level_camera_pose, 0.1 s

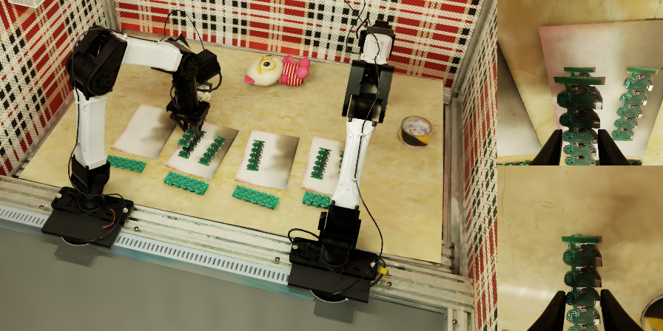R 335 998 1195, 3 97 25, 100 -2 -7, 33. L -161 1012 1073, 2 100 2, 91 -1 -40, 33. Camera 1068, 0 73 68, 100 0 0
R584750549503597525600498493033 L460753518502600502591499460033

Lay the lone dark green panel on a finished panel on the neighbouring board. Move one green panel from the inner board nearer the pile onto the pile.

R585755549501597523600500494023 L460757517499600500592501461022
